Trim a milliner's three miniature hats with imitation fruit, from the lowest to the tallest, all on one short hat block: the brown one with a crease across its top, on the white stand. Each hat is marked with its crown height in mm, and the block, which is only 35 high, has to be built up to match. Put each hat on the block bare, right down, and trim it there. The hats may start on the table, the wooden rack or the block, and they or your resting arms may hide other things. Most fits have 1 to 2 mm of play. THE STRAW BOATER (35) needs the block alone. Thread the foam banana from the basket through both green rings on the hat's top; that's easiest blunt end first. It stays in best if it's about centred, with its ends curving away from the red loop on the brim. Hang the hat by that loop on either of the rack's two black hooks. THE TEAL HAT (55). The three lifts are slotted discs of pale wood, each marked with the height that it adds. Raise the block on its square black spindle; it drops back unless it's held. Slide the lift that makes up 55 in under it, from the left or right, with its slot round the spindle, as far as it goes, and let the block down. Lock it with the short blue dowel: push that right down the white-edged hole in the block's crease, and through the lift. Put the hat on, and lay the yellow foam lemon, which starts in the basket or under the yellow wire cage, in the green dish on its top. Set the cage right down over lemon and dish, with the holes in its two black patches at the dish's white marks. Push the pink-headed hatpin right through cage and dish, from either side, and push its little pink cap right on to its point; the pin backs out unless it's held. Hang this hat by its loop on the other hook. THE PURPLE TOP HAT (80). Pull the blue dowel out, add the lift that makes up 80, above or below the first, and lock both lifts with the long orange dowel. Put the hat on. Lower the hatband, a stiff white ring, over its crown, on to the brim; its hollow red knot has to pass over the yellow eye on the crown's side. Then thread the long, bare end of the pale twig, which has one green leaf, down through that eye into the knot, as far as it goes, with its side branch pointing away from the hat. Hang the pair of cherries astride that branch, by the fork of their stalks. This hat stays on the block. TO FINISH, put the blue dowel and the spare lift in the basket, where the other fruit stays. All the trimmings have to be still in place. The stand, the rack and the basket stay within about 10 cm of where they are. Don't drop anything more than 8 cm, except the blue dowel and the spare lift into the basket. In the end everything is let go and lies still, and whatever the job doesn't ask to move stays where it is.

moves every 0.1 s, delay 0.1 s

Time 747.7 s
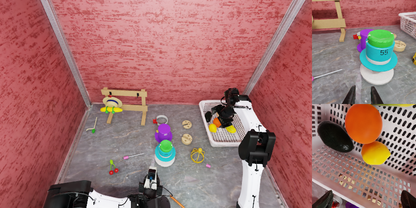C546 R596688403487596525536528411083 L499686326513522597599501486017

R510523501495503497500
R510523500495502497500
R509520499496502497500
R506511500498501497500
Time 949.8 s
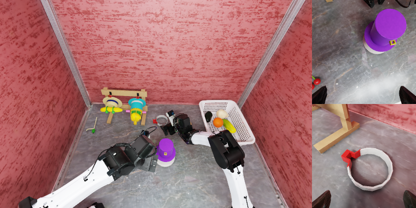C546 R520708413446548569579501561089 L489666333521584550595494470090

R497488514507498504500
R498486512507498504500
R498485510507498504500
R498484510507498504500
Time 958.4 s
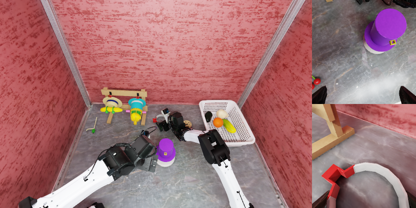C546 R513716426444543571579500562086 L489666333521584550595494470091

hold
R500486499
R500473497500498500490
R501458486500492500490
R501443474500485500490
R501430465502479501490
R499422461504474502490
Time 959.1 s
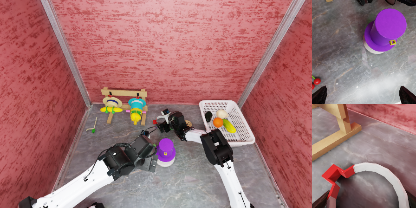C546 R512712421440546566574501567086 L489666333521584550595494470091

R501426458504472502490
R504434455502471501490
R505443451500470500490
R504448447499469500490
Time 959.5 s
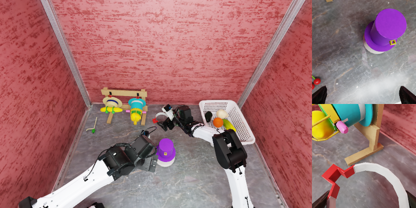C546 R512691410425542551556499583086 L489666333521584550595494470091

R504454444499469500490
R505457443499469500490
R506460443499469501490
R506461444500469501490
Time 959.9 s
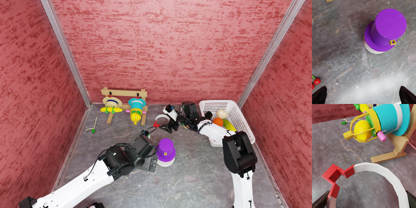C546 R512682396415544528530500595086 L489666333521584550595494470091

R507465445500469502490
R508469443500469503490
R509474441499470503490
R510477440498470503490
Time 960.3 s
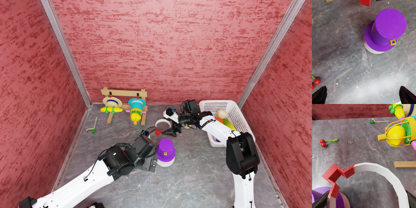C546 R512677383411545503502499600086 L489666333521584550595494470091

R510480442498471503490
R509484445496473503490
R508493453493478503490
R508496457491482502490
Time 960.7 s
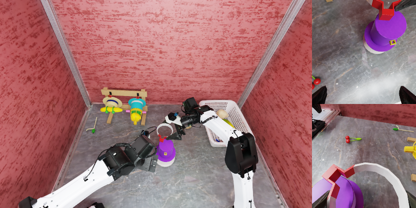C546 R513672371413546482477493597086 L489666333521584550595494470091

R506494461491484502490
R504489467492487503490
R503490473493491503490
R503494477492494503490
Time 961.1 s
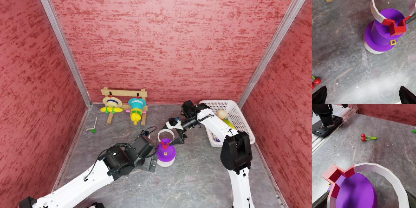C546 R515674364417547469462494593086 L489666333521584550595494470091

R503496481492496503490
R502497483491497503490
R501499485491498502490
R501500487490499502490
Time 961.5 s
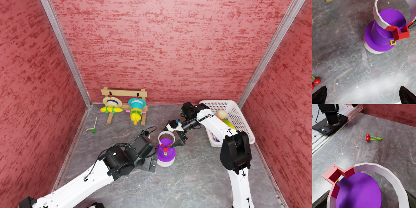C546 R515675362418547466458493591086 L489666333521584550595494470091

R501502488490500502490
R501500489490500502490
R500497491491500503490
R500493492492500503490
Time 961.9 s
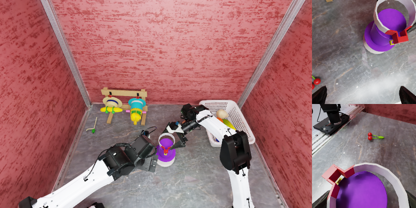C546 R515677360419547465458495591086 L489666333521584550595494470091

R500492492492500503490
R500492492492500503490
R500492492492500503490
R500492492493500502490
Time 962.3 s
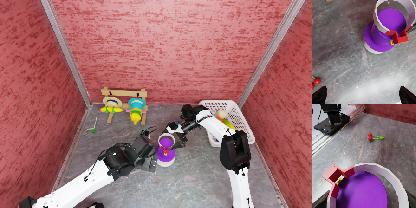C546 R515677360418546464458495590086 L489666333521584550595494470091

R500493494494500501490
R500494496496501501490
R500496498
hold
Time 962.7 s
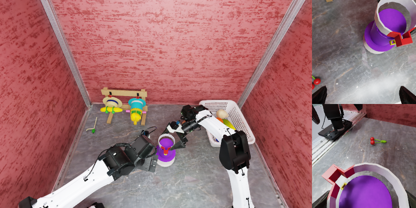C546 R515675359418542462458499591086 L489666333521584550595494470091

hold
hold
hold
hold
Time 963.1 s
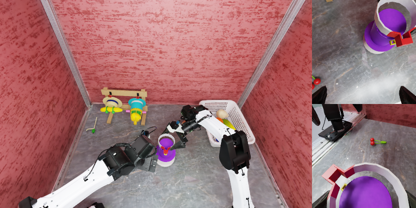C546 R515675359417541462458500591086 L489666333521584550595494470091

hold
R501498501
R501498501
R501497501
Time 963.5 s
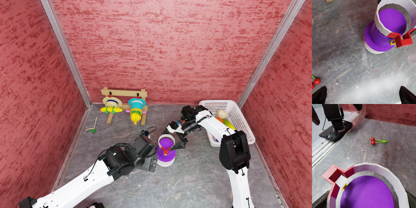C546 R515676358417541462458501591086 L489666333521584550595494470091

R500499501503499500490
R500500500503499500490
R500502500504499500490
R500503500504499499490
R500504499504498499490
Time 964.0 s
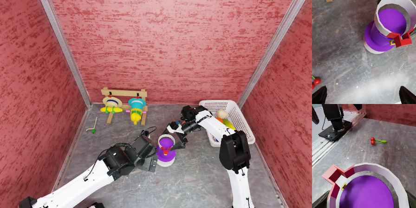C546 R515676358417541462458501591086 L489666333521584550595494470091

R500504499505498499490
R500503499504498499490
R500503499504498499490
R500502499504498499490
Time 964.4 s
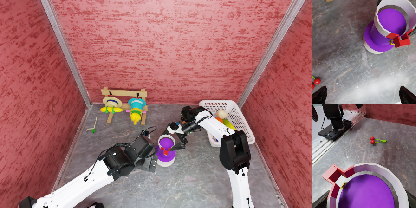C546 R515677358417541462458500591086 L489666333521584550595494470091

R500502499503498499490
R500501499503499499490
R499501499503499499490
hold
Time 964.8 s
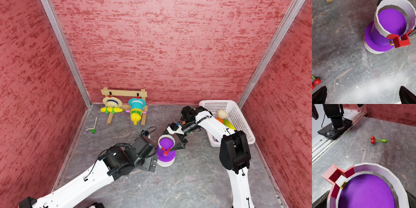C546 R515677358418542462457498590086 L489666333521584550595494470091

hold
hold
hold
hold
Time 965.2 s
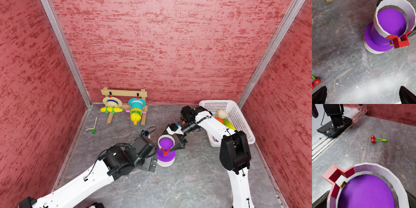C546 R515678358418544462457497590086 L489666333521584550595494470091

R501501500
R501502500
R500503500499500499490
R500503501
R500503501
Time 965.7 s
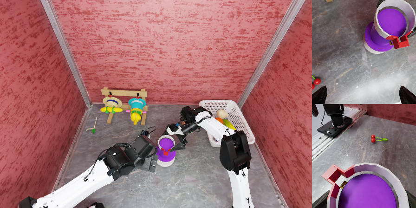C546 R515678358418544462457497590086 L489666333521584550595494470091

R500504501
R500505501
R500506501
R499507500
R500508500
R499507500
R499506501
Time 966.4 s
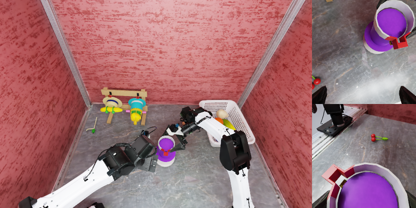C546 R515679358419544462457497590086 L489666333521584550595494470091

R499505501
R499505500
R499505500
R500504500
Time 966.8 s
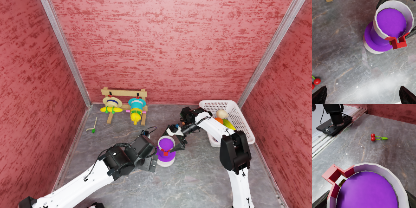C546 R515680358418544462457496590086 L489666333521584550595494470091

R499503500
R499503500
R499503500
R500503500
R500503501
R500503501
R500503500
R500503500
R500503500
R500503501
R500503500
R500503500
R500502500
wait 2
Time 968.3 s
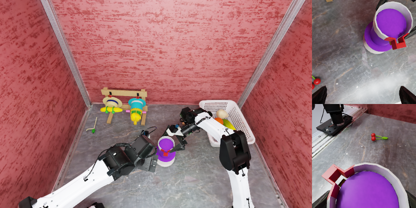C546 R515680358419544462456497590086 L489666333521584550595494470091

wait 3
R500501500499500499490
R500502500
R500503501
R500503501
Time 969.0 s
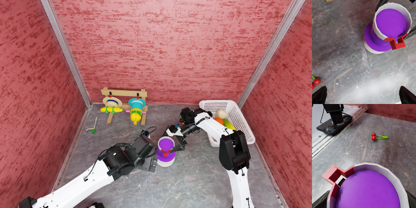C546 R515681358419544462457498590086 L489666333521584550595494470091

R500502500499501500490
R500502500
R500503500
R500503501
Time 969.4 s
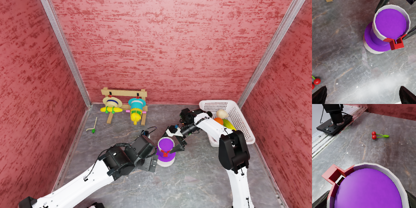C546 R515683358419544461457500590086 L489666333521584550595494470091

R500502501
R500503501
R500503500
R500503500
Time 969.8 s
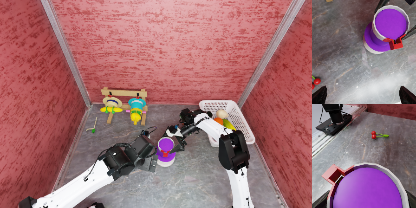C546 R515683358419544462457500590086 L489666333521584550595494470091

hold
hold
hold
R500503500499501500490
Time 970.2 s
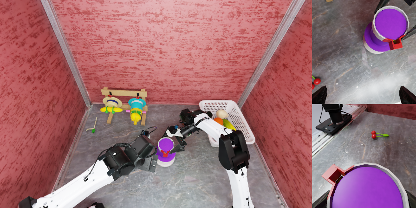C546 R515684358419544462457500590086 L489666333521584550595494470091

R500505500
R500506500499502500490
R500506501
R500505501500502501490
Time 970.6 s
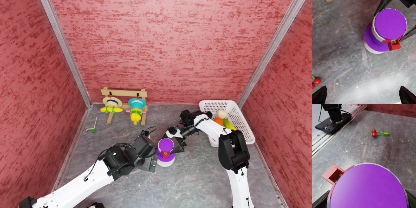C546 R515686358419544462458501591086 L489666333521584550595494470091

R500503501501503501490
R499502501
R499500501
R500496501
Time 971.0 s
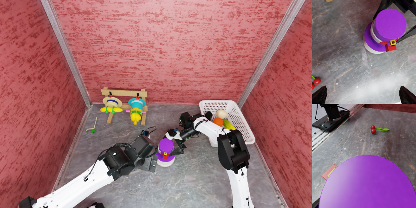C546 R515691358418544463460503592086 L489666333521584550595494470091

R500496500
R500498500
R500499500
R500500501
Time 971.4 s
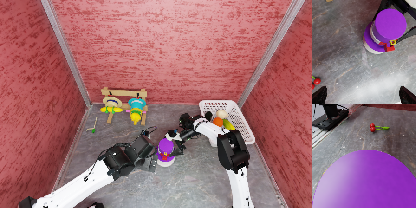C546 R515693358418544464461502592086 L489666333521584550595494470091

R500501501
R499502501
R499504501
R500506501
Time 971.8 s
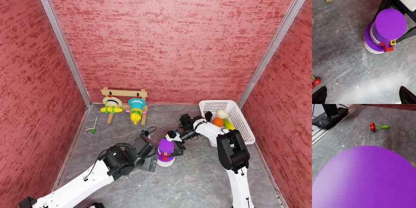C546 R515694358418544464461501592086 L489666333521584550595494470091

R500508501
R500509501
R499510501
R499507501
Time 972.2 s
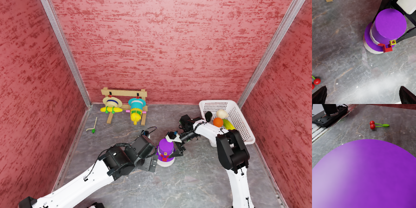C546 R515696358418544464461501592086 L489666333521584550595494470091

R499507501
R500507501
R500506500
R500505500
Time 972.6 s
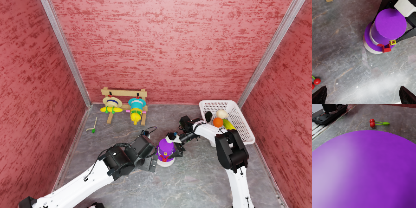C546 R515699358418544465461501592086 L489666333521584550595494470091

R499502501
hold
hold
hold
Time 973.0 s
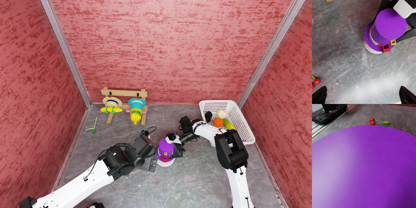C546 R515699358418544465461500592086 L489666333521584550595494470091

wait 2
R500500500499500501514
R500500500499500501506
R500500500499500501505
hold
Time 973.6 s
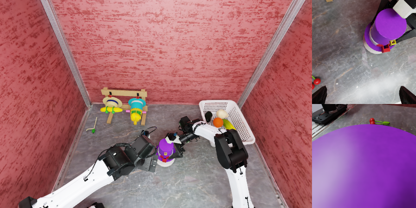C546 R515699358417544465461501592089 L489666333521584550595494470091

hold
hold
hold
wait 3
R504497502501502499500 L488504508499504502460
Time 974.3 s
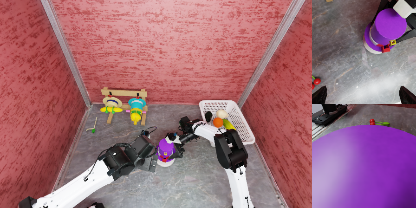C546 R515699358417543464461501592089 L489666333521584550595494470091

R508494504501503500500 L477509516498508505460
R511491505502504500500 L467513522497511507460
R514488505502504500500 L468515521496516508467
R517485507503505499500 L472515519496520508476
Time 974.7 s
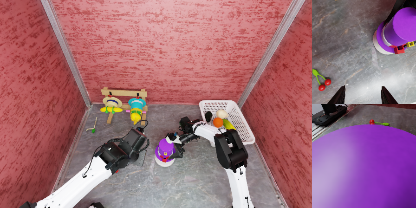C546 R515699358416542465462501592089 L480668339517586548595498470035

R515485506504504499500 L483512513497518506492
R516481506505505499500 L484514514497519506500
R517477506506505500500 L481514516497519507500
R521474509507506500500 L473516521496519508500
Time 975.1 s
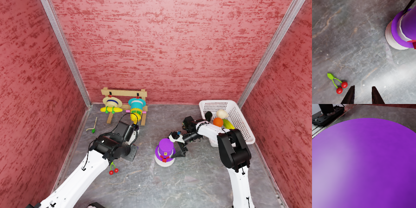C546 R519698360415542468466501594089 L470671344516589543591504459019

R518476509507505500500 L481512517497516506500
R522478505505506500500 L482508518498518505500
R525481500504507500500 L480505521499518504500
R531481498503509501500 L473506526498518505500
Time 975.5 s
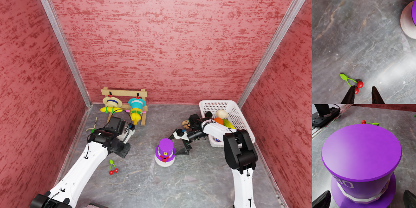C546 R525694362413542474471499596089 L461677350512593535585508448019

R525481500504507501500 L481505520499515504500
R528481499505508503500 L482506518498517504500
R533482496504509504500 L479506519498518505500
R541482491502512505500 L472507525497517506500
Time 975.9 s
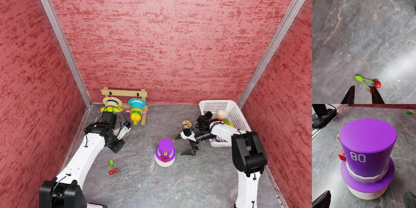C546 R534693361411542481480501598089 L452680357510595531578512438019

R532480496504509505500 L478507518498514504500
R525480496505507505500 L479507516497515504500
R521482496504506505500 L476508517497516505500
R524484491502507504500 L471509524496516506500
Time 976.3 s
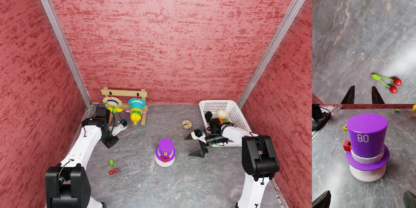C546 R545691360408539491491502600089 L443684363507596527570515430019

R521484493502506504500 L478509517496514505500
R512484496504503503500 L477509515496514505500
R503486496504500502500 L473509515496515506500
R500488496504500502500 L466511521495515507500
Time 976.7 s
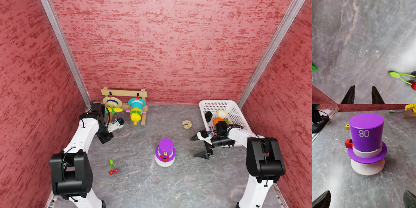C546 R551690359407537496497502600089 L435687370504597524560516422019

R500488497504500502500 L473511515495512506500
R500488497503500502500 L474512514495513506500
R500488497504500501500 L472511514495514507500
R499489497503500501500 L465512520495514508500
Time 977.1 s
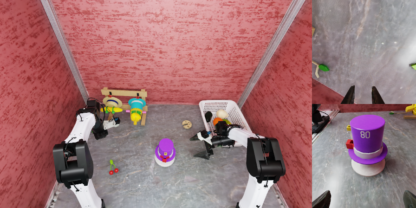C546 R551689359407536496496501600089 L426690377500598520550518415019

R499493498 L472511514495511506500
R500498499 L473512512494512506500
L472512512493513507500
R500502500 L466514518493514508500
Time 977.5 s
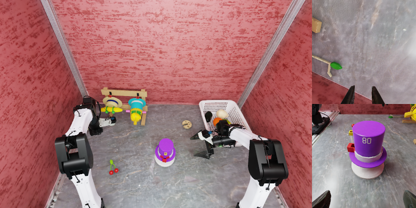C546 R551686358407536497496499600089 L416693384494598518539519410019

L472514511493511506500
L472515510492512506500
L474513509492512505500
L472512513493512505500
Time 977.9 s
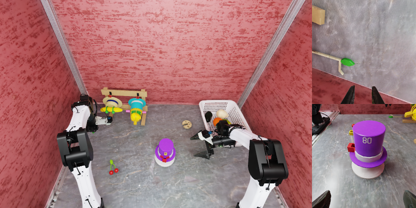C546 R551686358407536497496499600089 L407696391488598516528519406019

L474514508493511505500
L482513501493508503500
L487511499493507502500
L489509500494506501500
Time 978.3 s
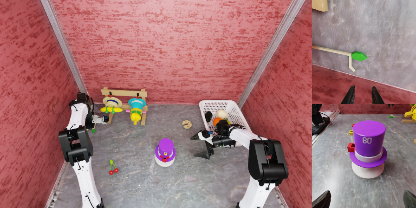C546 R551686358407536497496499600089 L400699396483597515518518403019

L489509501495506501500
L489511499494505501500
L491511497494504500500
L491510498494504500500
